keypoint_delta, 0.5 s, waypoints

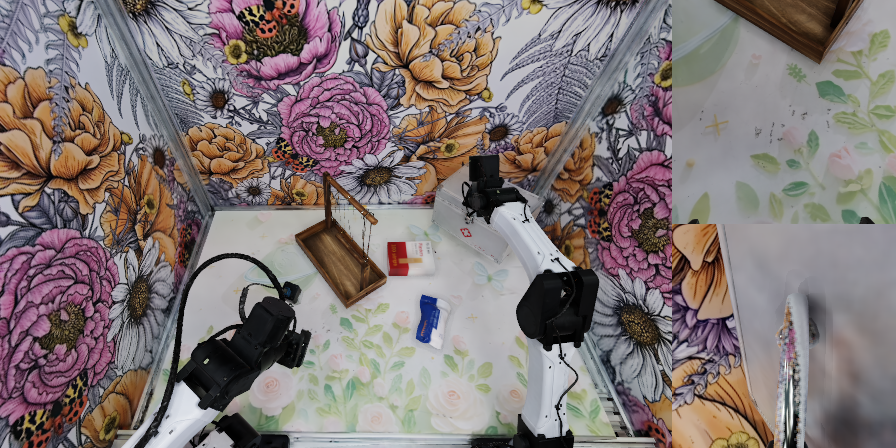R 401 655 671, 40 55 73, -36 83 -42, 9. L -114 680 274, 23 78 58, 93 1 -38, 70. Camera 892, -2 77 64, 100 3 0

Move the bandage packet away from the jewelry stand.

R499494503493501501499487510 L498497497504497501505498503
